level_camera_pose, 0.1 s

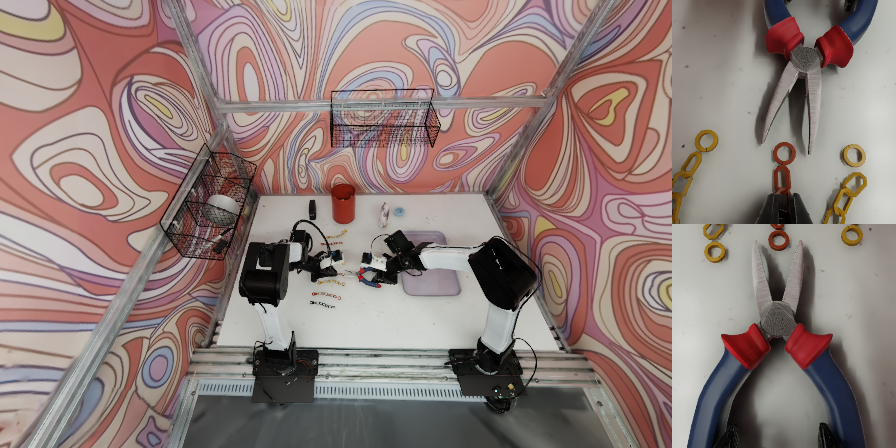R 113 863 442, -57 82 8, 15 0 99, 42. L -41 866 459, 71 71 5, 8 -1 -100, 8. Camera 880, -3 78 63, 100 4 0
R528716360443582508515500599042 L490716365571571505508499400008

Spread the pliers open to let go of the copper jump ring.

R528715361443582509515500599036 L490716365570571505508499400005
